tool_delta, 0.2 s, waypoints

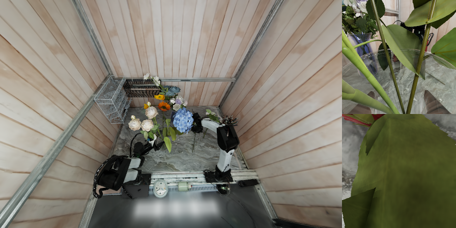R 245 863 499, 3 98 18, 98 1 -20, 23. L -73 731 359, 81 0 59, 59 0 -81, 67. Camera 897, 0 77 64, 100 -1 0

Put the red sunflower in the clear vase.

R499502522498498500501 L500499500501500500459
